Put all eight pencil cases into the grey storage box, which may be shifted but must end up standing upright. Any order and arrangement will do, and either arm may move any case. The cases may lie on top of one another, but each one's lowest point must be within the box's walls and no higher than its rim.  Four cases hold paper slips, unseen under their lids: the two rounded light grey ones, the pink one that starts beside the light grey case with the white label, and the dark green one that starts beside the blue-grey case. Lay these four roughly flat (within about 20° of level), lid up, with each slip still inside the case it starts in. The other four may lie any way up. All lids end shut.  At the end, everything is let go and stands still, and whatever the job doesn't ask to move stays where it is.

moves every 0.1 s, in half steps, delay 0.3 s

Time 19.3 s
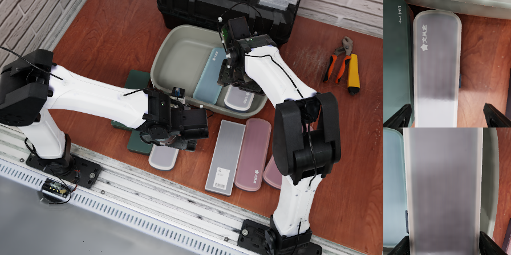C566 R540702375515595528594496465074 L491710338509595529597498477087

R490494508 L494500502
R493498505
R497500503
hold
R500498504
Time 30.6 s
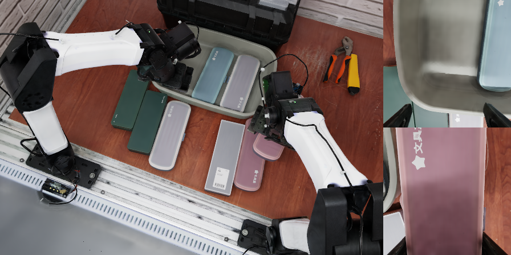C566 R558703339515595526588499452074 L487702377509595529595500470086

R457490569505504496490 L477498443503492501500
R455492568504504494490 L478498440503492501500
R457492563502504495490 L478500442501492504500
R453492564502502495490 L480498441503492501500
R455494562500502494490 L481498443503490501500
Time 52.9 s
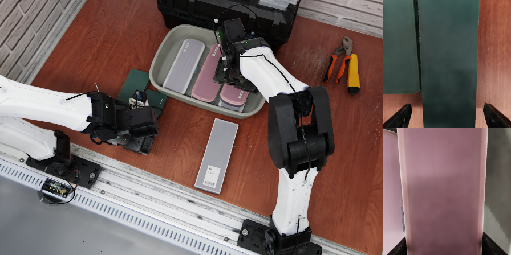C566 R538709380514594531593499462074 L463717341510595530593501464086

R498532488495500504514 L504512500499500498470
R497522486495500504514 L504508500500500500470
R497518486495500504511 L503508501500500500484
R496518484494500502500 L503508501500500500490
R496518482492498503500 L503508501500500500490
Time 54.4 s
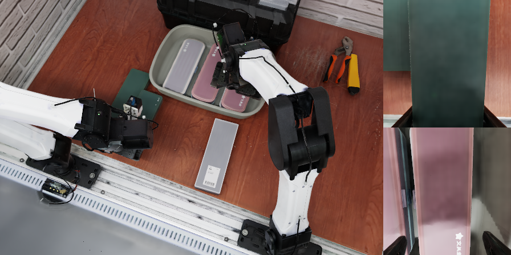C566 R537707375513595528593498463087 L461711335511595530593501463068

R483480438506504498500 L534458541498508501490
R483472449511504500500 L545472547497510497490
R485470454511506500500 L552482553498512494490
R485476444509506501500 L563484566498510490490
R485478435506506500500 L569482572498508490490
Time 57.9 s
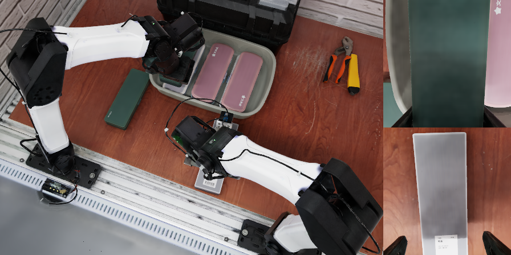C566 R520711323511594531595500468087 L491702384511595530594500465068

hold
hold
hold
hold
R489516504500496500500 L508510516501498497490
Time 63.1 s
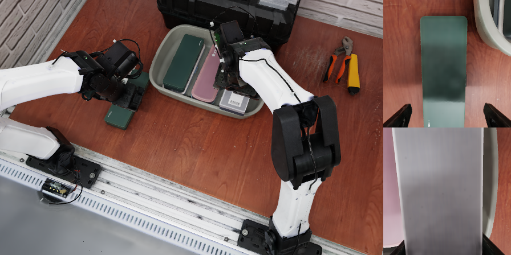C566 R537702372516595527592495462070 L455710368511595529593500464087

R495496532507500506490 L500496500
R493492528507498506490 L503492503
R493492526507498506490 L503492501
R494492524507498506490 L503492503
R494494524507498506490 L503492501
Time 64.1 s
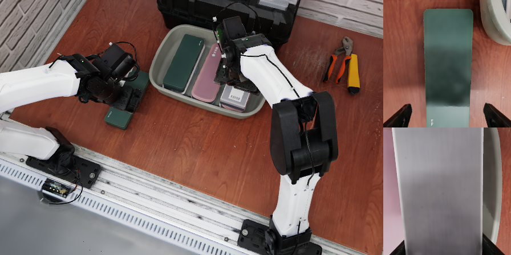C566 R538702376515595529592497462070 L453711367511595529593500464087

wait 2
R501508508500506500490 L506512511501502497500
R503514520502510499490 L511526519503502497500
R506532515500508500490 L510542515
R509546507497504499490 L505558507
R510546498 L500558500
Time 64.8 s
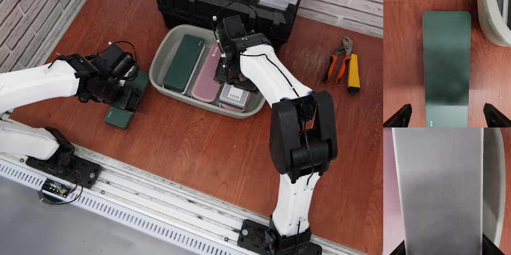C566 R537703377514595530592498462070 L454711368513595530593499464087

R509548495 L500554500500500500500
R507542489 L500540500498500501500
R507534489495502498490 L497530497
R505524490496502500518 L497518499498500501470
R505518492496502500518 L495512498499500503470
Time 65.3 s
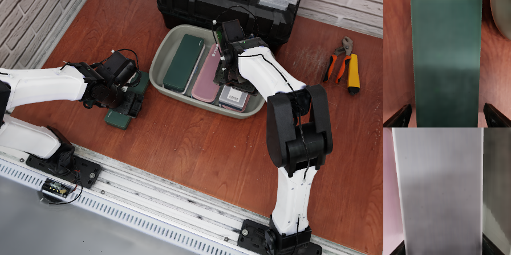C566 R538709379514595529592498461070 L453720368512595529593499463087

R507516489495502498514 L497510497497500503483
R506516487495502498500 L497510497497500503490
R506516487495502498500 L497510497497500503490
R506516487495502498500 L497510497497500503490
R506486483493502498500 L475504490494502507490
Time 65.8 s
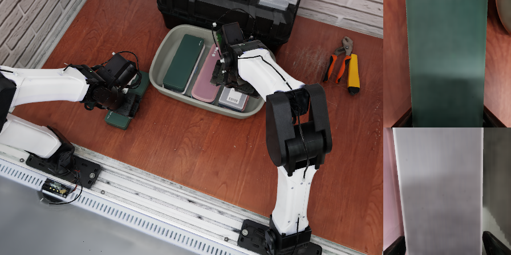C566 R538711379514594530592498461087 L454722368513595529593499463068

R506454481493502498500 L454498481490504508490
R508414482 L449458483488502509490
R508376488 L455418482490500508490
R516388481505502502500 L480396492495502504490
R524412468 L497390503502500499490
R528442460 L497410499500500500490
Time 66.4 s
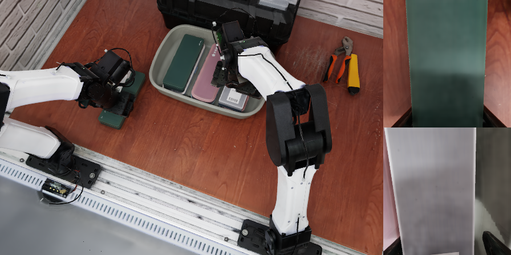C566 R538708377515596525592495461087 L448720368510596526593500464068

R530466455503500501500 L510440505500496500490
R531478457504498500500 L530456517502494499490
R530476459505498502500 L557470532504494499490
R526468471510498503500 L573480541506494498490
R520466478512498504500 L580484549507494495490
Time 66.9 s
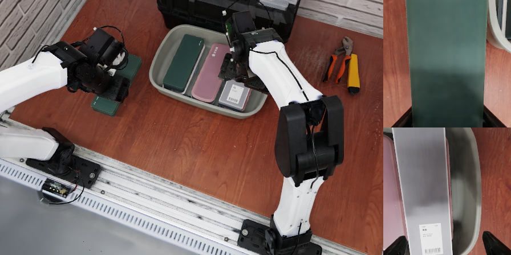C566 R543698373516595526591496459087 L449702370512595529593499464068

R511470483510496503500 L560482542511492494490
R512472481508496504500 L565480544511492494490
R516474479508496504500 L572482544509494497490
R521476471508498504500 L586484549508494497490
R525474469508498504500 L589488550506494500490
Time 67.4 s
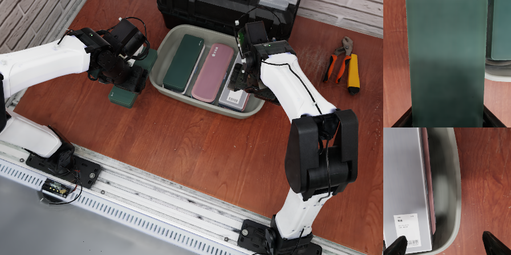C566 R549698366516595526591496458087 L461701376512596527593499464068

R524472472510498503500 L588488548506494500490
R521472475509498501500 L577488542504494500490
R518474479507498502500 L569490536504496500490
R513476482507498502500 L555492529
R512478485507498502500 L548494525
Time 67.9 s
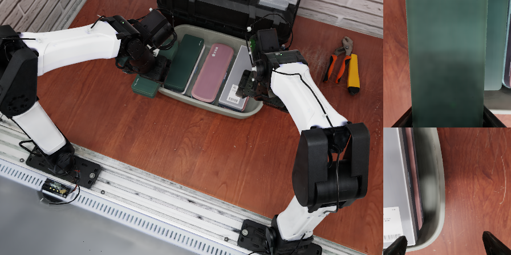C566 R554697360516595525591496458087 L477701384512595527593499464068

R510478486507498502500 L539496520
R507478489508498504500 L532496518
R504478492508498504500 L526494514
R502478493508498504500 L521494511
R502478495507498502500 L521494509
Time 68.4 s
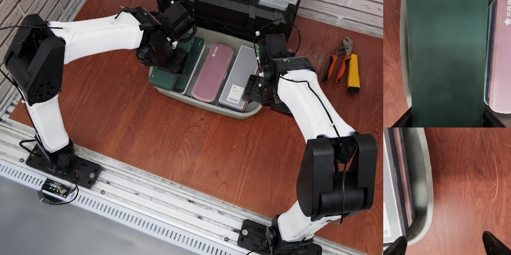C566 R557697357516595525590496457087 L488702390512595528593498464068

R502478495507498502500 L521496509
R502478495507498502500 L521496511504498500490
R504478494507500502500 L521496511
R502478495507500502500 L516494509
R501478497507498502500 L515492507
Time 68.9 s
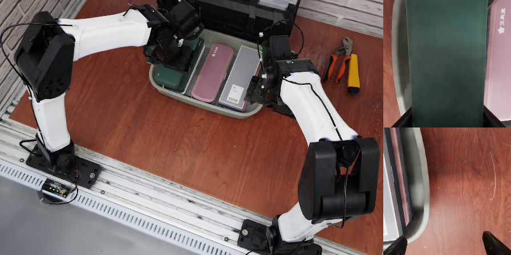C566 R558697356516595526590497457087 L491702392512595528593499464068

R499478498507498502500 L512492504
R499478498507498502500 L510492503
R497478497507498502500 L510494503
R497478497507498502500 L510494503
R497482499507498502500 L508494504
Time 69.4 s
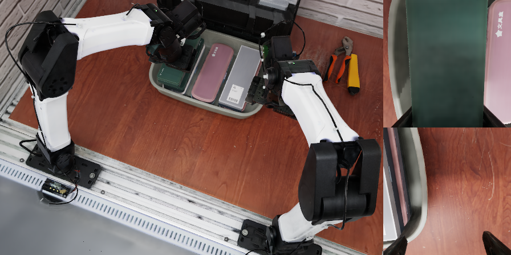C566 R559697356516595526590497457087 L492703393512595528593498464068

R497490499 L503496503
hold
hold
hold
hold
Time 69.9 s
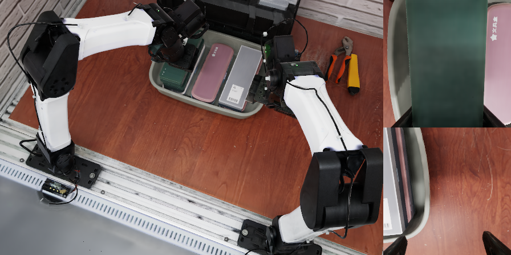C566 R559694355515594529591499458087 L494702393512595530594499465068

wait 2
L509502518497502499490
L516506537497506499490
L524512549499506496490
L523518551500504496490
L507532531
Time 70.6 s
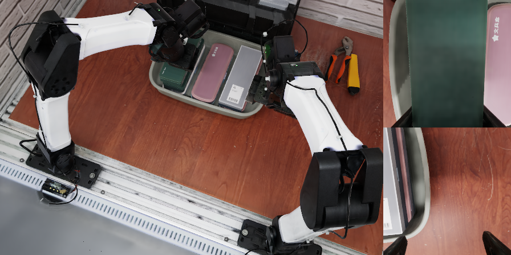C566 R558694355515594529591499458087 L495702394511595530594500465068

L501544515497504497490
L497540503
L490540497494504500490
L490532497494502500520
L493522498496502500520
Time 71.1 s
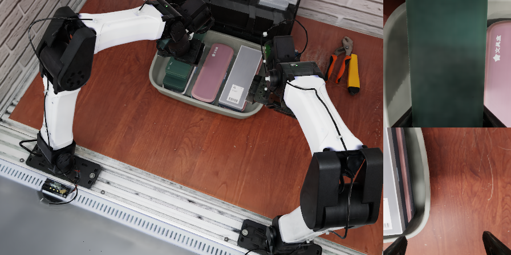C566 R558694355515594529591499458087 L498706400512595530594500465068

L494518500496502500515
L493518498
L492518496
L492518496
L492494496
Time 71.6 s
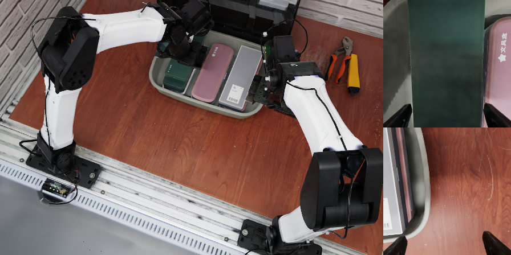C566 R558694355515594529591499458087 L498708401512595530594500465087

L492472496497502499500
L487450488
L482428481
L476420475501502497500
L474416471505502496500
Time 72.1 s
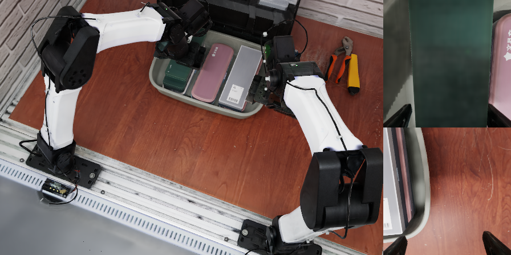C566 R558694355515594529591499458087 L496709400511596528593500464087

L474428471505502496500
L472448470
L474466469
L477472472
L483472478
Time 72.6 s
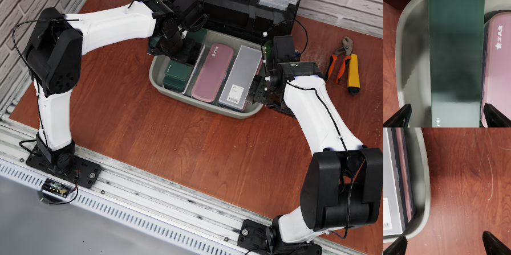C566 R558694355515594529591499458087 L493700397512595528593499464087

L486462480
L486454480505502496500
L489456481505502496500
L490462485505500496500
L494472489
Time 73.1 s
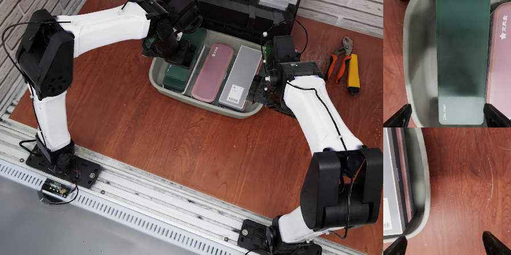C566 R558694355515594529591499458087 L489699394510596527593500464087

L494480489
L494480489
L494478489
L495478493
L498484494
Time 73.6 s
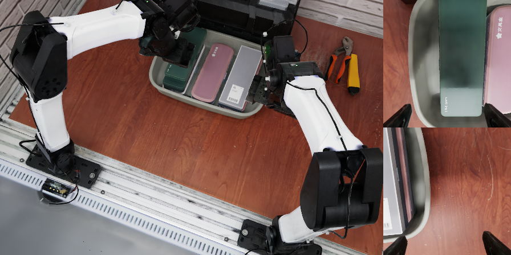C566 R558694355515594529591499458087 L489697393511595528593499464087

L499494496
hold
hold
hold
hold
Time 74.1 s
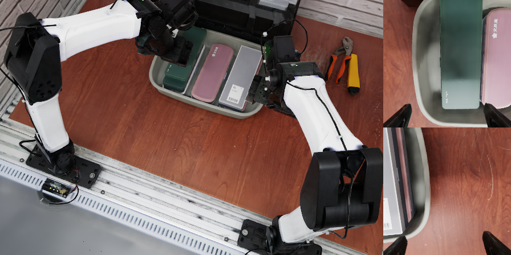C566 R558694355515594529591499458087 L488694392513595529593499464087

hold
hold
hold
hold
hold
